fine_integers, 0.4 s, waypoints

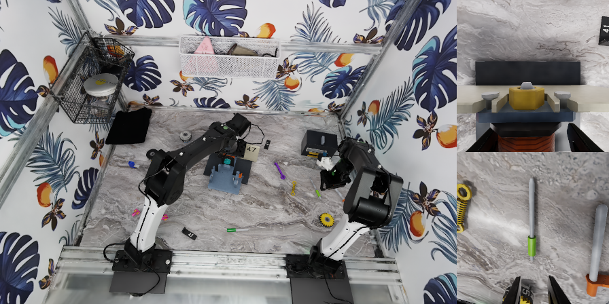R 291 -384 67, -8 12 -99, 24 -96 -13, 27. L 431 2 109, 40 -11 -91, -19 -98 3, 67. Camera -144 17 936, 56 0 -83, 3 -100 2
29094,-38378,6677,-29901,-3742,1027,2680,43089,174,10867,29894,-2741,6445,6705

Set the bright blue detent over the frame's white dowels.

29075,-38371,6685,-29900,-3745,1031,2674,41214,3891,16353,30264,-4747,6213,3320
